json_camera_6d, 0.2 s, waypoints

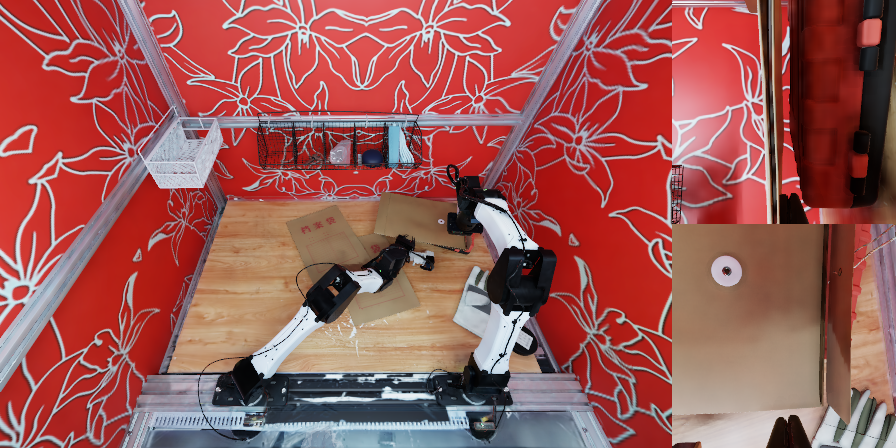R 426 29 934, 21 39 90, 96 7 -26, 0. L 285 43 1021, 56 -63 54, 0 65 76, 3. Camera 881, -1 -65 -76
{"right": {"position": [0.426, 0.029, 0.934], "rotation": [0.164, -0.917, 0.363, 0.963, 0.070, -0.259], "gripper": 0.000}, "left": {"position": [0.285, 0.043, 1.021], "rotation": [0.832, 0.423, -0.360, -0.002, 0.651, 0.759], "gripper": 0.003}}

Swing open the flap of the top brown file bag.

{"right": {"position": [0.453, 0.031, 0.963], "rotation": [0.201, -0.925, 0.323, 0.937, 0.085, -0.338], "gripper": 0.000}, "left": {"position": [0.284, 0.039, 1.017], "rotation": [0.831, 0.430, -0.354, -0.020, 0.659, 0.752], "gripper": 0.000}}
